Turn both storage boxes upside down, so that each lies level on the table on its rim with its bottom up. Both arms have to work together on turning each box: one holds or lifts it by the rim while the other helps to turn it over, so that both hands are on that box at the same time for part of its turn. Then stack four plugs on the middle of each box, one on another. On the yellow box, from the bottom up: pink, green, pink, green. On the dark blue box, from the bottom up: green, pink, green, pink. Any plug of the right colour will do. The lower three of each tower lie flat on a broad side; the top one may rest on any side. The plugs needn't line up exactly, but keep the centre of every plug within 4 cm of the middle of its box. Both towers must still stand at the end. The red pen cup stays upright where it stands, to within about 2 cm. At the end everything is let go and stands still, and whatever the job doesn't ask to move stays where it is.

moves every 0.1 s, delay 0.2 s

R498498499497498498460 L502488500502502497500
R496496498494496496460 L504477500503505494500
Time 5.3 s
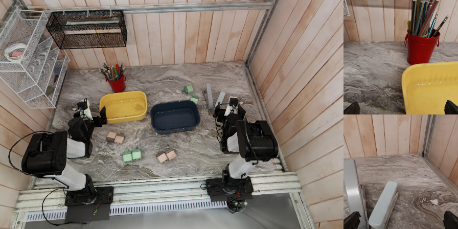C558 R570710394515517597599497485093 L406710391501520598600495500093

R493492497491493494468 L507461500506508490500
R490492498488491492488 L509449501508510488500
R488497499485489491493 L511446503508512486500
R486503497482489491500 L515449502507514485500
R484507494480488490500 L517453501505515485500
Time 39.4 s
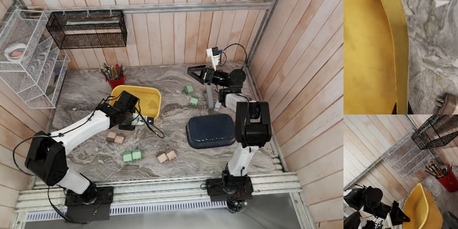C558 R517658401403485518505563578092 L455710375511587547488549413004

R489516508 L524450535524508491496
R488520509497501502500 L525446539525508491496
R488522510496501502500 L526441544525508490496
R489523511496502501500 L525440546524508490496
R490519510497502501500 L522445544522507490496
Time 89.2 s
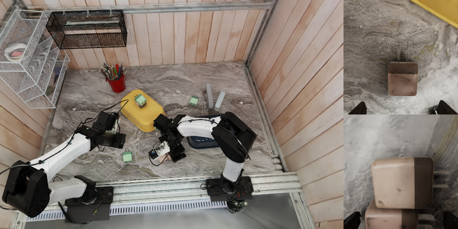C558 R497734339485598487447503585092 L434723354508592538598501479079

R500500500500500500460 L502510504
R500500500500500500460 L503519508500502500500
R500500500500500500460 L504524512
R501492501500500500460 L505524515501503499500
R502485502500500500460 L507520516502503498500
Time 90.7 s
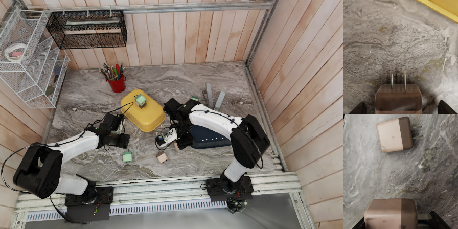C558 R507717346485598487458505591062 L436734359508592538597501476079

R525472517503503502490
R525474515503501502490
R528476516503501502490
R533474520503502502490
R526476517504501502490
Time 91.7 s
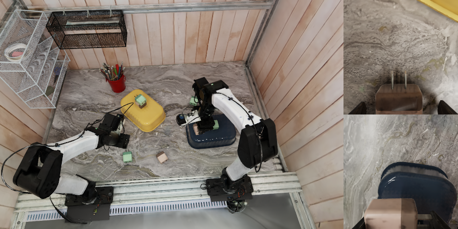C558 R531704360483598490476506597062 L436734359509592538597501475079

R529491517500502501490
R532492519500504501490
R526492517501503500490
R518499512502501501490
R513504509
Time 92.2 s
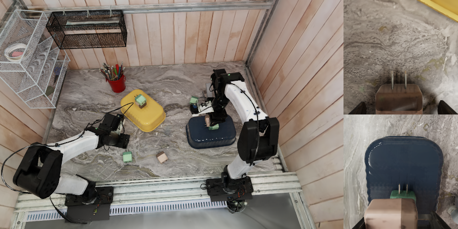C558 R544702368482598492486505599062 L436734359509592538597501475079

R511508509502500501490
R509508508
R504510506
R501509505
R500510504
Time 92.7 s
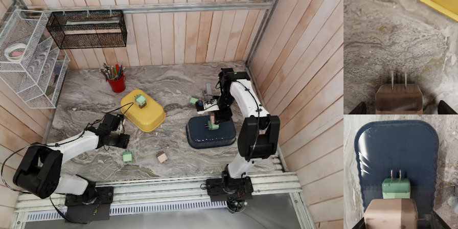C558 R549703370481598493489505599062 L436734359509592538597501475079

R500510504
R500508504
R500507505
R500508505
R500506504
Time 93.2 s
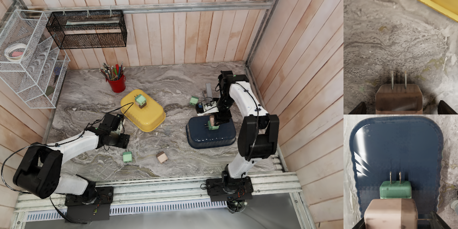C558 R549707370481598493489505599062 L436734359509592538597501475079

R500504504
R500501504
R500501504
R500501503
R500501503
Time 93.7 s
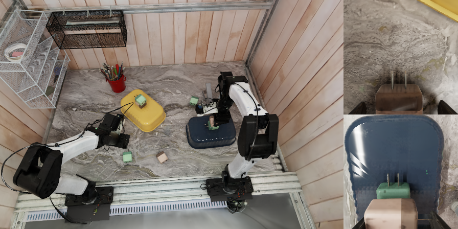C558 R549709371481598494489504599062 L436734359509592538597501475079

R500501502
hold
hold
hold
hold
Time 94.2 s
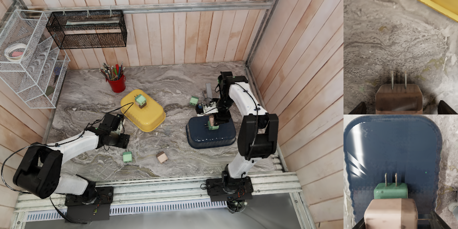C558 R549709371481598494487503599062 L436734359509592538597501475079

hold
R500500500500500500531 L500500500500500500460
R500500500500500500531 L500500500500500500460
R501500500500500499527 L500500500500500499460
L500500500500500500460
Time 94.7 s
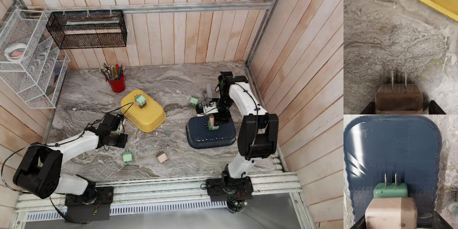C558 R549709372480598494487503599078 L436734359509592538597501475051

L500500500500500500460
L500500500500500500460
R501498500
R501496500
R502483500 L500493500
R503470500 L500485500
R503464502500504499486 L501471502500501500490
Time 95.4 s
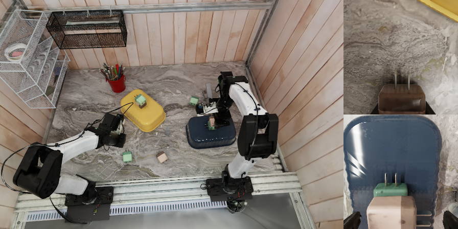C558 R549709371480598494487503599092 L436734359509592538597501475042

R503467501499507498486 L503457506500503500490
R502478496497508497492 L505456509502503499490
R501487497496512496500 L507457512501506500490
R500492499496515495500 L509462511498509501490
R500494503497518494500 L511459515498511501490
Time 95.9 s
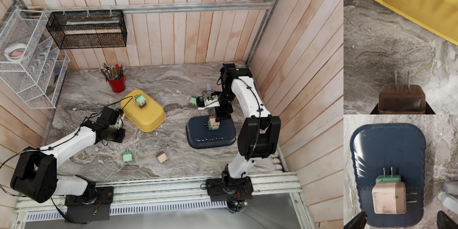C558 R549698373480598497491502600079 L437724361510592538597500474042

R499494504499514495500 L509470512498509501490
R499494506500515495500 L511474512498509501490
R498495508501516495500 L513476514497510502490
R497495511501518495500 L517470522497511501490
R498495511502515495500 L515473519499509500490
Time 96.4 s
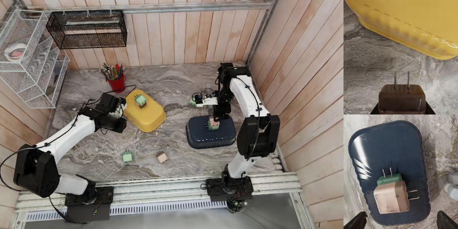C558 R549698373484599496508506600079 L441712368513592537594500465042

R498495513503516495500 L516476519499510500490
R497495514504517495500 L516478519498510501490
R496495517504518495500 L520475527498511501490
R497495516504515496500 L516479521500509500490
R497496517504516496500 L517481520500510500490
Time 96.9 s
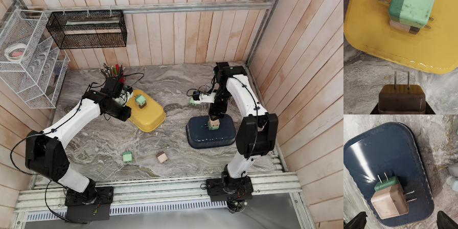C558 R547698375488599497526506596079 L447703379516593534589500455042

R496497517505517496500 L518483520499511500490
R494497519506518496500 L523480529499513500490
R495496517505515496500 L519484523499511499490
R495497520506518496500 L519489521499513500490
R494498523507520496500 L519493522498514500490
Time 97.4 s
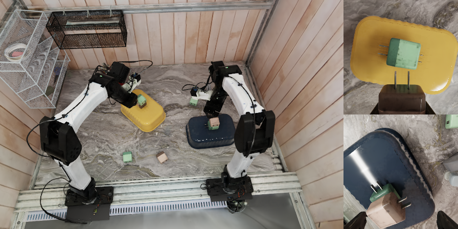C558 R545700378491600500542504590079 L454697392520592533584501446041

R494498522507520497500 L520494523499514500490
R492499525508523497500 L514506515499511499490
R491500528509526497500 L508516504498508500490
R489502532510529497500 L504518499499506499490
R489503534511530497500 L504519501500504499490
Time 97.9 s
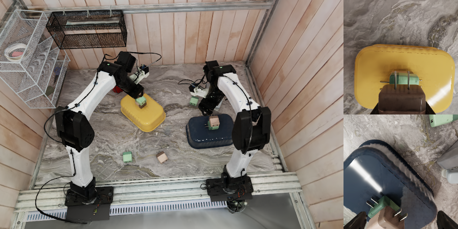C558 R543702382495600503561501579079 L461696401525592529576501435041

R489503535512531497500 L504515502
R489503535513532498500 L504505505502502498490
R489503536513532499500 L505499506503502498490
R489503536514532500500 L504497504502501498490
R490504536515532500500 L503498503
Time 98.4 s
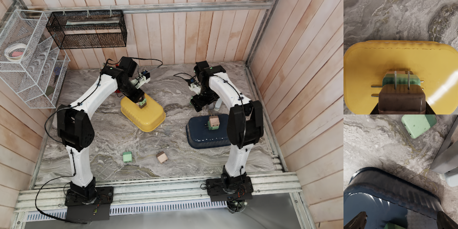C558 R538707389500600509583495555079 L461703400525593527574500433041

R489504535515532501500 L503498502
R489504535516532501500 L503499502
R490505534516532502500 L503499501
R491504534517531503500 L502499501
R491504533518531503500
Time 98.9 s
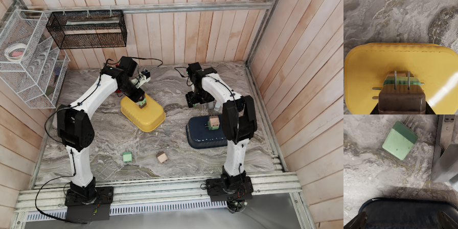C558 R533714396505599517597492523079 L461703401525593527574500433041

R492506530517530503500
R493507526516528503500
R496507521513523502500
R498506518511519502500
R498504517510515501500
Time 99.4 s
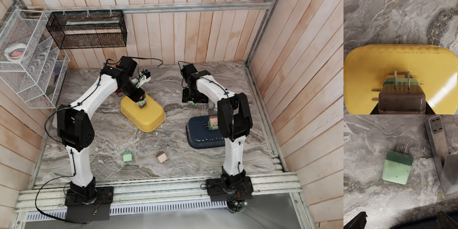C558 R529718404507596527599496490079 L461703401526592528573499432041

R498504515509513500500
R498505514509511500500
R498504513508510500500
R499503512507508499500
R499502512507506498500
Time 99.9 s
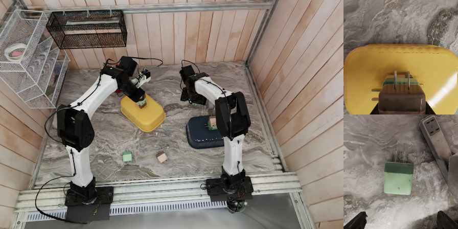C558 R528721407508595531597500475079 L461703401526592528573499432041

R499500511506504498500
R499499509506503498500
R499498508505503498500
R499498508505503498500
R499497507505503497500
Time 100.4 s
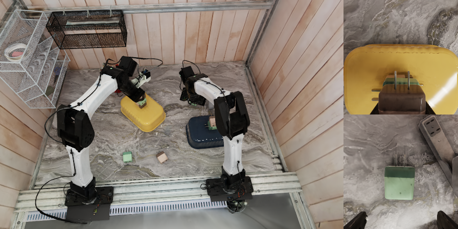C558 R528723408509594533596501471079 L461703401526592528573499432041

R499497507505502497500
R500498507504502498500
R501498505503501499500
R502499503
R501499502
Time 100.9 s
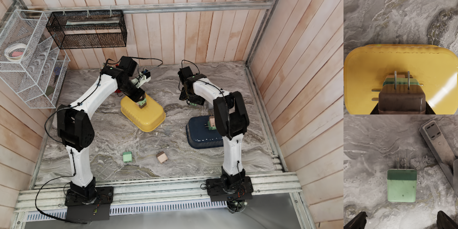C558 R528722409510593536595501470079 L461703401526592528573499432041

hold
hold
hold
R501505501 L500500500500500500540
R502510504 L500500500500500500540
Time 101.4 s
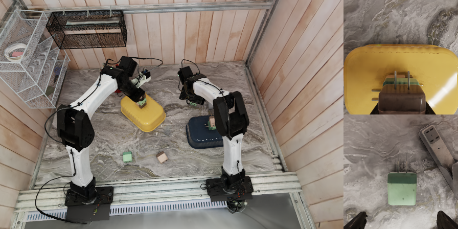C558 R528722410511592537595501469079 L461703401526592528573499432041

R504519508499501500500 L500497500500500500535
R505527511 L500495500
R507529513 L498483499
R508527514 L497471496
R505516511 L493468486499505501511
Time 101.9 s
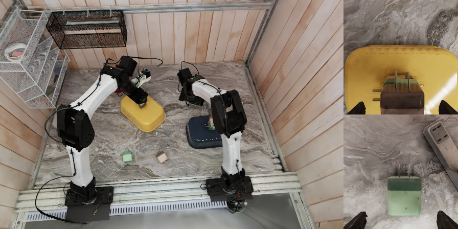C558 R528728412512593536595500468079 L462702401527592528573500432081

R502508508 L489471476497509502511
R500502505 L484488461495513503506
R500501503 L482492451496515502500
L481493445498516501500
L488490460500512500500
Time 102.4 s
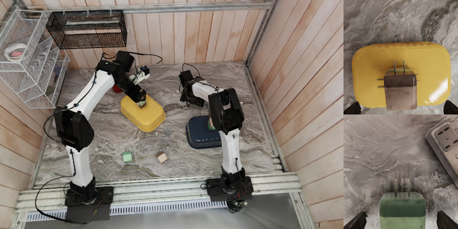C558 R529734415512592537594501467079 L460695398527593525568500427091

L490495464501512499500
R501502500 L490503464501511499500
R500502499 L486510455500512500500
R500502499 L489502465502510499500
R499502499 L491500468503510497500
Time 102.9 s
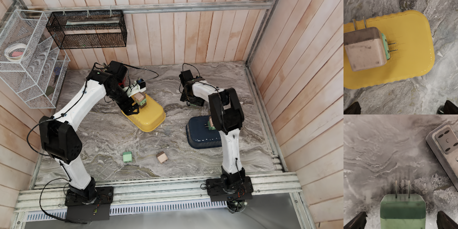C558 R530733415512592537595501467079 L454697381529594517556498417091

L491503467503510497500
L488511459502511498500
L491507466502509498500
L492507468502509497500
L492509468503509497500
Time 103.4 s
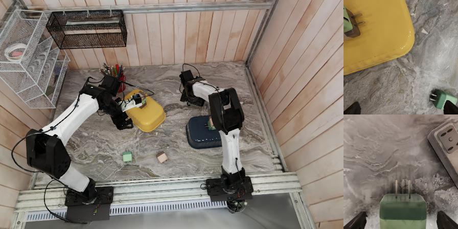C558 R529734415511592536595501469079 L450702367531594513546498411091

L489516461501510497500
L492511467501509498500
L493512470502509497500
L494516469502510497500
L491521463501511497500
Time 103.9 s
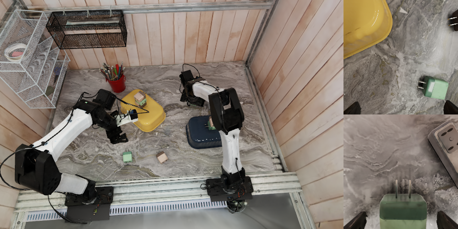C558 R529734415511593536595501469079 L446708354533594511537498407091

L493516469501510497500
L496514476502509497500
L498514481502508497500
L498515481501507497500
L498513483500506497500
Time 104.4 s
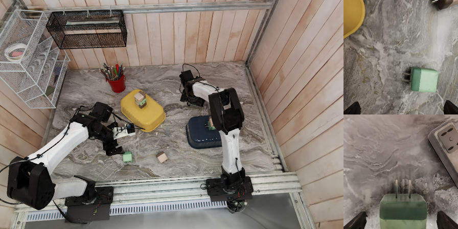C558 R529734415511593536595501469079 L443715344535593508526498403091

L499509486501505497500
L500507488501505497500
L500506488500504497500
L500506488500504498500
L500504489499502498500
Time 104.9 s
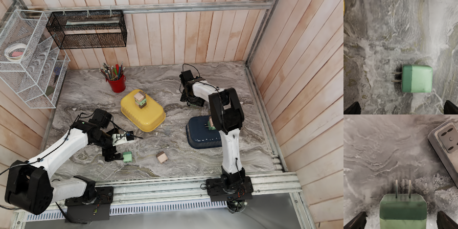C558 R529734415511593536595501469079 L442720339537593507520499402091

L500505489
L500505489499502498500
L500505489
L500503490
L500501491
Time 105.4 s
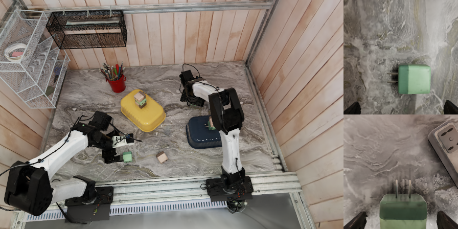C558 R529734415511593536595501469079 L442723338537593506518499402092

L500500492
L500500491
L500500491
L500500493
L500501495
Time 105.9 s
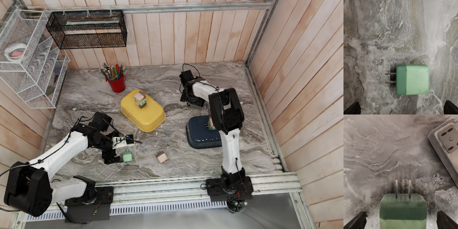C558 R529734415511593536595501469079 L442723337538592506517500401092

L500501496
L499501496
L499501497
hold
hold
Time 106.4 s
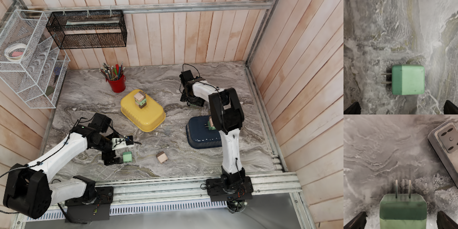C558 R529734415511593536595501469079 L442723336539592505517498401092

hold
hold
R500500500500500500460 L502504501
R500499500500500500460 L504509501
R500499500500500500460 L509519502
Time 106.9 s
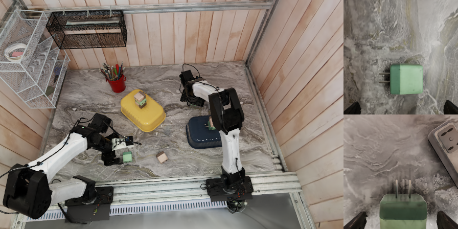C558 R529734415511593536595501469069 L442723335539592505517498401092

R500500500500500500460 L513525505
R500492500500500500460 L515527507
R500485500500500500460 L515524510503498500500
R501471497500499500490 L511515512505498499500
R501456495500497500490 L507508512505498499500
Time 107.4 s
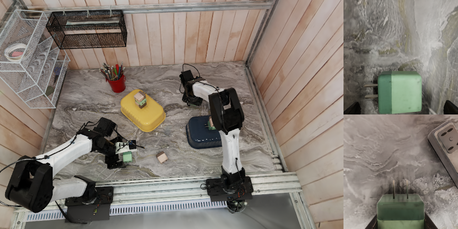C558 R529734415511593536595501469042 L444731334538592501515495401092

R501452498501497500490 L504503512504498500500
R502443493503495501490 L503502509503498501500
R504440487504492502490 L502502507
R507440478503490502490 L501502506
R505453481502492502490 L501502505
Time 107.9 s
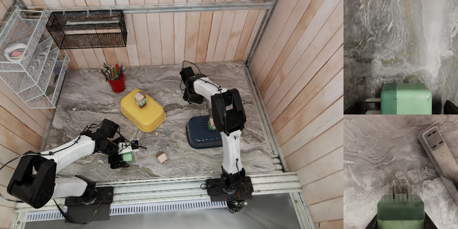C558 R531726412512594533596498471042 L446734335540592504516497401092

R506462475500491501490 L501502504
R507469469499490501490 L500501504
R509468462498489501490 L500500503
R507467471500491502490
R507466472502491502490
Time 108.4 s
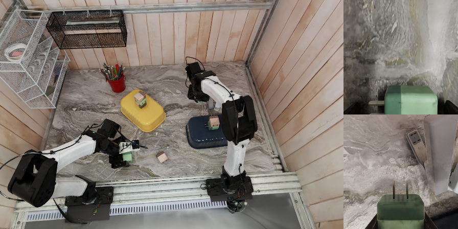C558 R534713404508593535598499479042 L446734336539592505517499402092

R507470467502490502490
R510472459500489502490
R507474468501491502490
R507474468502490502490
R507478464501489501490
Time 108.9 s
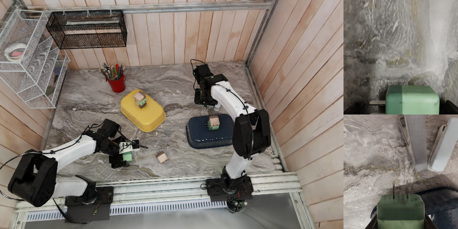C558 R540703392504593535599500488042 L446735337538592506518499402092

R510479457500488501490
R507480466501490502490
R507484466502489502490
R507491465502487501490
R507494464501487501490
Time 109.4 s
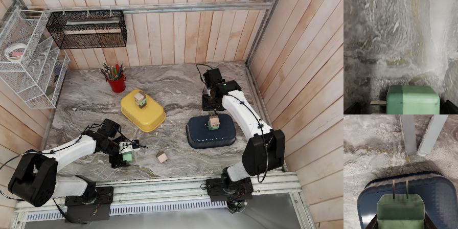C558 R545696380500593537600501498042 L446734337538592506518499402092

R504491473502489502490
R500498483502491502490
R498506489501493502490
R497510492501494502490
R496504498503495502490
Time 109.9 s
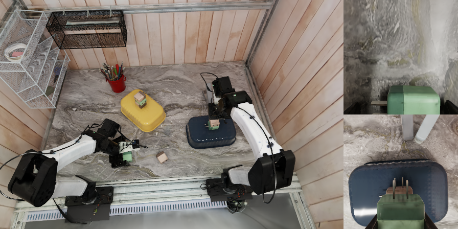C558 R549696369497593536600500508042 L446734337538592506518499402092

R496499502505496503490
R495497504506497503490
R496499503506498503490
R495499503505498503490
R495498503505498503490
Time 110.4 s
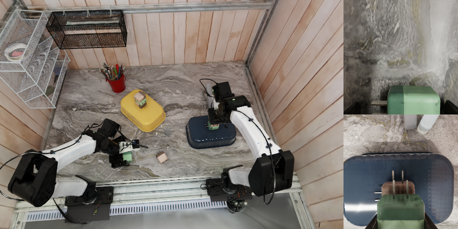C558 R550702367497594534599500511042 L446734337538592506518499402092

R495496504505498503490
R496496502504498502490
R496495501504498502490
R496495500503498502490
R496495499503498502490
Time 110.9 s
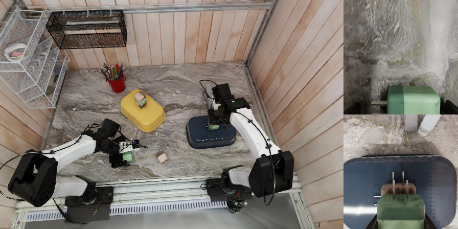C558 R550703368496593536599500511042 L446734337538592506518499402092

R496495499502498502490
R496495500502498502490
R497496501
R498497501
R499497501
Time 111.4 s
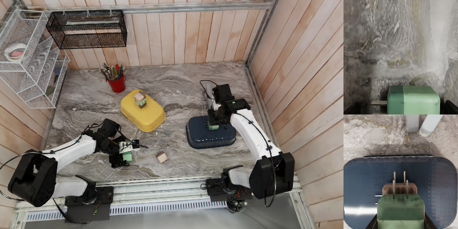C558 R549703368495593537599501512042 L446734337538592506518499402092

R499498501
hold
hold
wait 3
R500499501501500500540 L500500500500500500460
R500499501501500500540 L500500500500500500460
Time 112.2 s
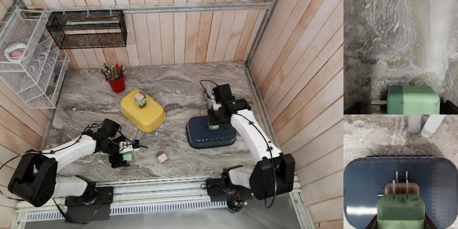C558 R549703367494593537599502513042 L446734337538592506518499402092

R500499501500500500535 L500500500500500500460
L500500500500500500460
L500500500500500500460
L500500500500500500460
hold
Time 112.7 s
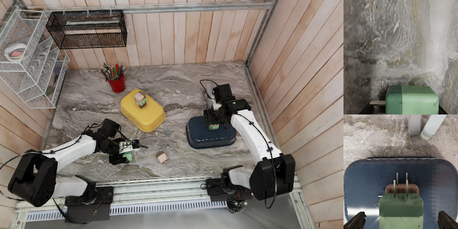C558 R549702368494592538599502513081 L446734337538592506518499402062

R500499499
R500497499
R500484497 L500493500
R501471496 L500485500
R492466490498497500500 L501469503500498500490
R484470483495494500500 L502455506501496500490
R473487474492491500500 L502452512500493500490
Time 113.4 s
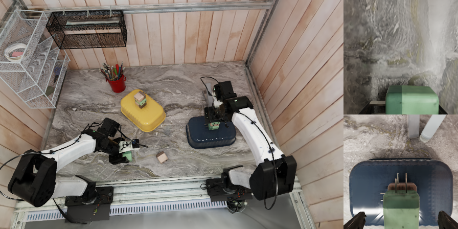C558 R548696368493592540599502513081 L447732337538592505518498402062

R467500470490491500500 L501457515499490501490
R465508469489492500500 L499465515496489503490
R475507477492496500500 L497479509496490504490
R476507480494498499500 L497482514496490504490
R473508480495498499500 L498482519496489504490
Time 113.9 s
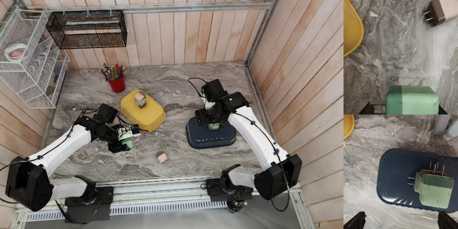C558 R536690360487594532596504529081 L450713345540591511524501403062

R467510477495497499500 L500476529498488504490
R477509483496499498500 L499480526499489503490
R478512484497501498500 L498482526499489503490
R476514484497500497500 L498484528498489503490
R470517480497499497500 L500481535499488503490
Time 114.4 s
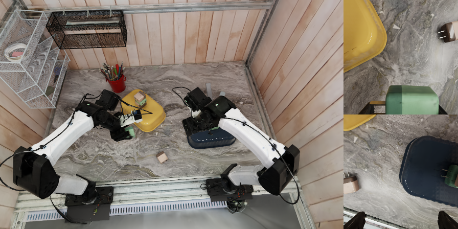C558 R523692351483595525592506538081 L452704354538592513534499406062

R478516486497500497500 L499484529500490503490
R478518487498501497500 L499485529500489503490
R477521487499500497500 L499486530499489503490
R470525483498498496500 L501484538499487503490
R478522487499500497500 L498489531499489503490
